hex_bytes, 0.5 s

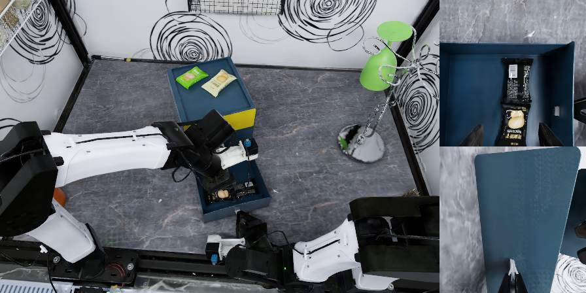R 57 717 253, -29 44 85, -13 -90 42, 4. L 22 659 338, 46 88 14, 30 -1 -95, 53. Camera 763, 0 84 55, 100 0 0

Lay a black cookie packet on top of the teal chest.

800800800800800800FFF93E81F9A583C8B87FA6A6
